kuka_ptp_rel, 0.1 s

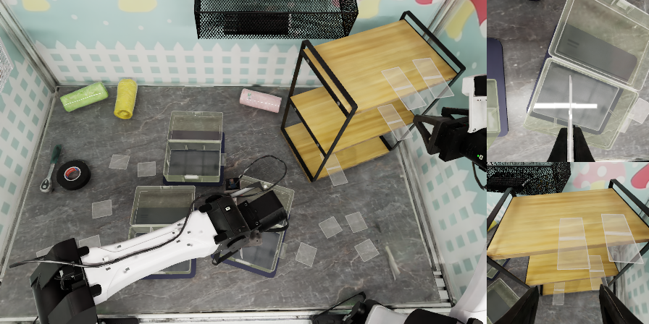R joints -33 80 91 -49 -45 -26, 357 -396 374, 86 28 -43, 29 -95 -4, 60. L joints -63 106 87 -59 -10 -65, 209 -29 117, 26 -9 -96, 6 -99 11, 7. Camera -5 -3 863, 47 -5 -88, -2 -100 4

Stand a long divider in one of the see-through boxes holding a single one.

R: PTP_REL {A1 0.02, A2 0.00, A3 -0.03, A4 0.09, A5 0.08, A6 0.09}
R: GRIP(61.1)
L: GRIP(0.0)
